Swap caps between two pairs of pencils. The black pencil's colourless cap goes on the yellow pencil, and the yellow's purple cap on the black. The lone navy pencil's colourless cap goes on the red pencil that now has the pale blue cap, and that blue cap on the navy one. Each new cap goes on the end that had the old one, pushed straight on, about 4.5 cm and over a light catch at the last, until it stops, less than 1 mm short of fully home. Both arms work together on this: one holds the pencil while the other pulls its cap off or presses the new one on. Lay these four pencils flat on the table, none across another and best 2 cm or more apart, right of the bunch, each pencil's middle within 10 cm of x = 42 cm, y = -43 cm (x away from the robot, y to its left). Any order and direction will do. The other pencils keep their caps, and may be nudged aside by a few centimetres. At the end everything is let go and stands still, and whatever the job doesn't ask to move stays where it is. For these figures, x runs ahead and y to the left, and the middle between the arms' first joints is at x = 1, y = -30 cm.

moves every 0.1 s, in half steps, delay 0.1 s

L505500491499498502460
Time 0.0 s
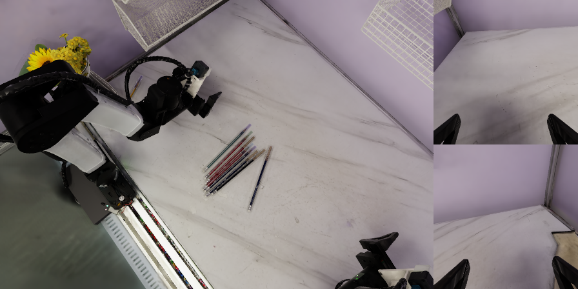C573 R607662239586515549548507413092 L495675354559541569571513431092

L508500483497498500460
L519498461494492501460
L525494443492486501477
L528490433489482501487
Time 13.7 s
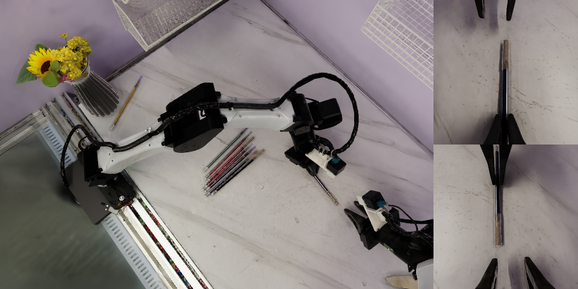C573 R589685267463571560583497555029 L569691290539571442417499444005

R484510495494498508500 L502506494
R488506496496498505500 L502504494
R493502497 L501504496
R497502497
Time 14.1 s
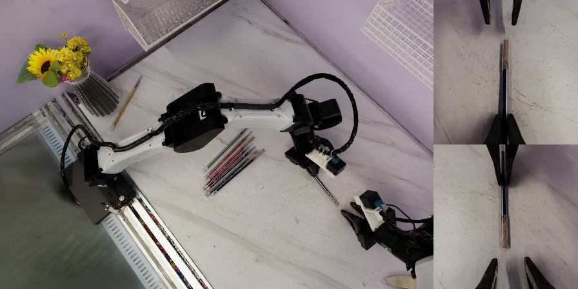C573 R587686266460571558583501556029 L569692290539570441417499444005

hold
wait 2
R490504510
R481508521
R482508519
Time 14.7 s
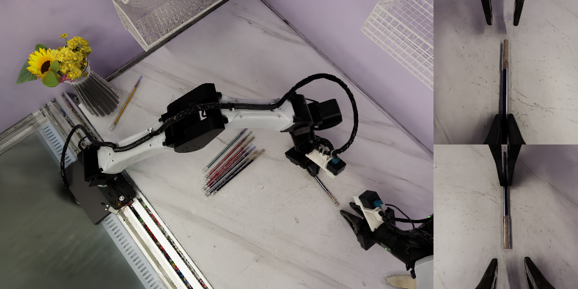C573 R587686267460571557582501557029 L570692290539570441417499444005

R481510521500504500500
R488508518500508500500
R492506517500508500500
R495500519501506498500
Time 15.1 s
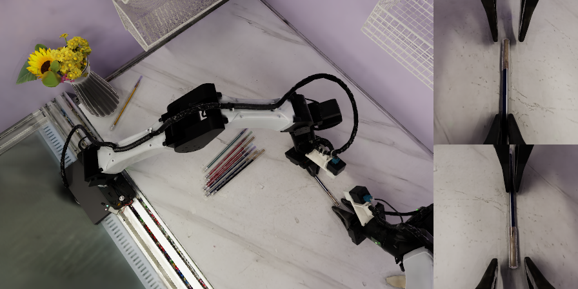C573 R582689269458572556582503558029 L570692290539570441417499444005

R499498517503506497500
R499504514503506497500
R500504510
R504504508
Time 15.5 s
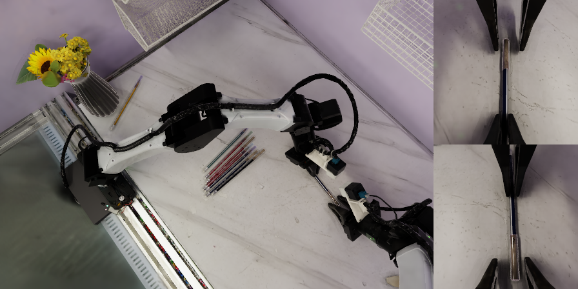C573 R581690271459572556582502557029 L570692290539570441417499444005

R508504506
R506504505
R503504503
R502504501
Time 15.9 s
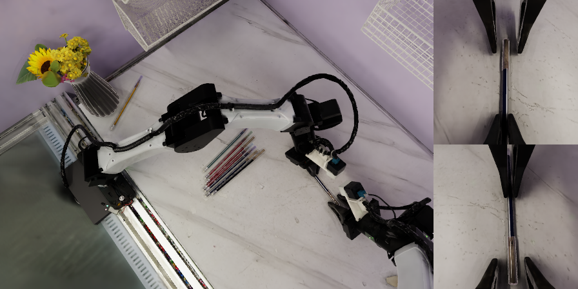C573 R581690272460572557583501556029 L570692290539571441417499444005

R503504500
hold
hold
hold
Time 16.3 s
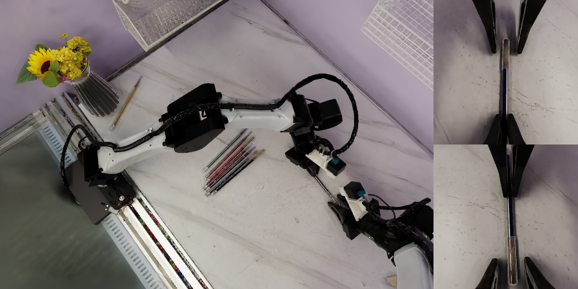C573 R581690272460571558583501556029 L570692290539571441417499444005

R501506498
R501510498
R500508497
R501508496
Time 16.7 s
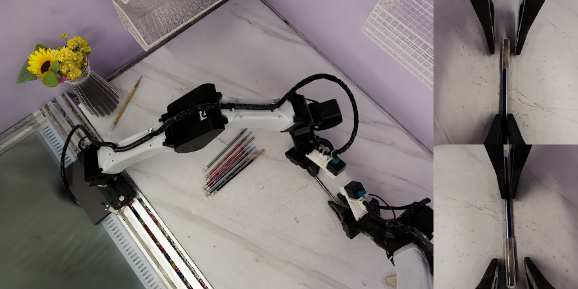C573 R582690273461571559583500555029 L570692290539571441417499444005

R499508494
R499508494
R499508494
R499508494
R499508494
R499508494
R498504496497500500471 L500498500
R497500500497500500471 L500496500
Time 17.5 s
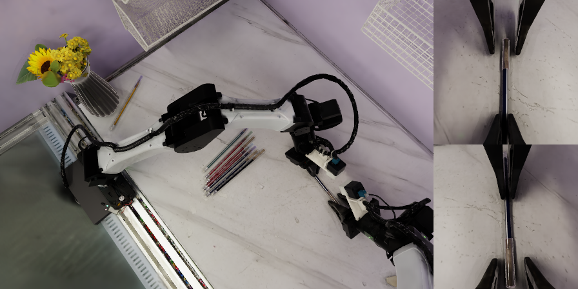C573 R581690273461570559583500555021 L570692290539571441417499444005

R498500499497500500489 L500496500
R498500499497500500492 L500496500
R498500499497500500492 L498496499
R498500499497500500492 L500496500
R502500494496502499492 L498496499
R506498487 L498496499
R513498477494502498492 L498496499
R519498467494504498492 L498496499
R524498455494504498492 L500496497
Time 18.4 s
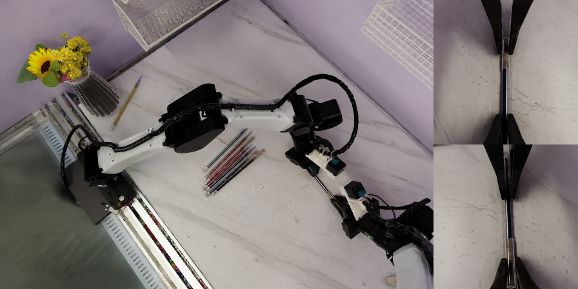C573 R581690273461570559583500555009 L570692290539571442417500444005

R532498441494504498492 L500496497
R540498432496502499492
R545498428
R546494437497500500492 L499498504
